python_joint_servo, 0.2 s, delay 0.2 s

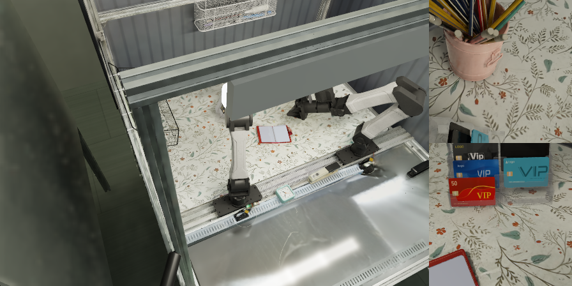R joints 37 70 23 20 -4 -2, 265 -92 90, 67 60 -44, 66 -75 0, 0. L joints -19 118 102 -31 24 10, 475 76 152, 46 -59 -67, -67 -72 17, 15. Camera -483 624 1173, 55 -24 -80, -40 -91 0
right.servo_j([0.642, 1.216, 0.409, 0.348, -0.075, -0.035])
right.gripper.move(0.000)
left.servo_j([-0.332, 2.055, 1.783, -0.540, 0.415, 0.173])
left.gripper.move(0.015)

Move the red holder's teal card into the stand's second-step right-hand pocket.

left.servo_j([-0.322, 1.913, 1.641, -0.619, 0.424, 0.179])
left.gripper.move(0.022)
